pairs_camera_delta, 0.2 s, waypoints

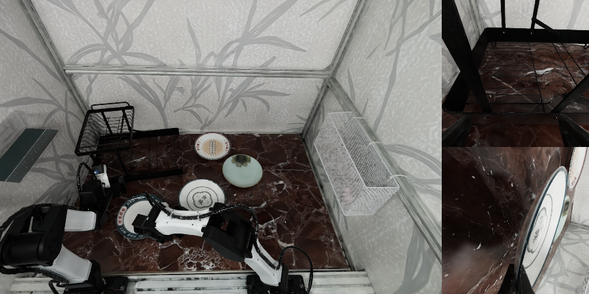R -120 263 860, 35 -3 94, 36 -92 -16, 5. L -466 139 939, -18 -45 88, 98 -15 12, 95. Camera 902, 3 -66 -75

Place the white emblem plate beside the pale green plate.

R: position x=+19 y=-47 z=-30 rotation rx=+3.0 ry=-2.7 rz=+0.0 grip=-5 | L: position x=+0 y=+0 z=+0
